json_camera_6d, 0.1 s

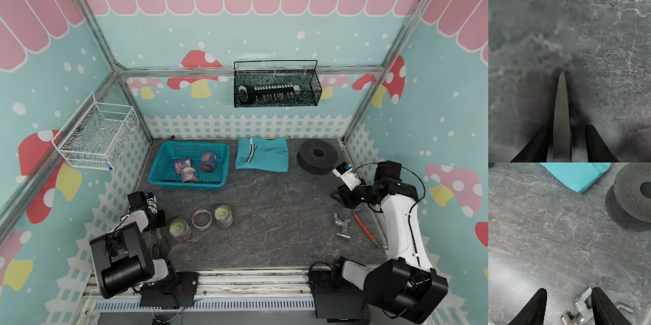R 350 113 771, -37 9 92, 81 -45 37, 41. L -373 258 895, -9 32 94, 96 -24 17, 37. Camera 881, 1 -62 -79
{"right": {"position": [0.350, 0.113, 0.771], "rotation": [-0.450, -0.888, -0.095, 0.813, -0.451, 0.369], "gripper": 0.041}, "left": {"position": [-0.373, 0.258, 0.895], "rotation": [-0.276, -0.919, 0.282, 0.957, -0.236, 0.169], "gripper": 0.037}}

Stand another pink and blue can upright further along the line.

{"right": {"position": [0.350, 0.112, 0.771], "rotation": [-0.449, -0.889, -0.096, 0.814, -0.450, 0.367], "gripper": 0.042}, "left": {"position": [-0.373, 0.253, 0.877], "rotation": [-0.279, -0.917, 0.283, 0.954, -0.232, 0.189], "gripper": 0.038}}
